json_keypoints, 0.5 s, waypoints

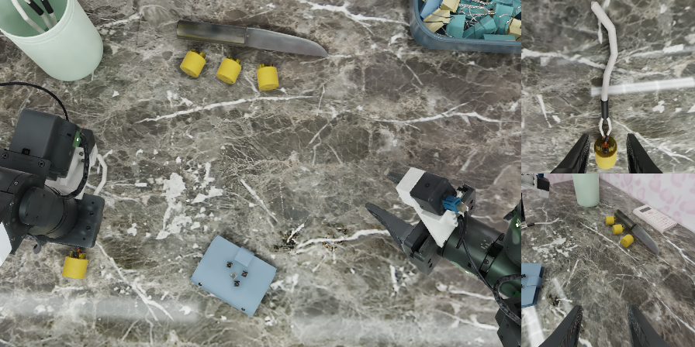R 296 -165 153, 55 69 -48, 78 -62 0, 44. L 273 240 54, -3 1 -100, -18 -98 0, 37. Camera 225 4 768, 16 -2 -99, -1 -100 2
{"right": {"points": [230.3, -247.6, 210.3, 271.0, -145.1, 153.4, 320.9, -185.0, 153.1]}, "left": {"points": [276.2, 239.4, 174.4, 267.5, 212.4, 54.4, 277.9, 267.9, 54.4]}}

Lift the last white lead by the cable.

{"right": {"points": [230.4, -247.9, 210.4, 271.2, -145.4, 153.3, 320.9, -185.2, 153.0]}, "left": {"points": [280.3, 241.1, 146.7, 273.8, 214.2, 26.7, 283.9, 268.6, 26.8]}}
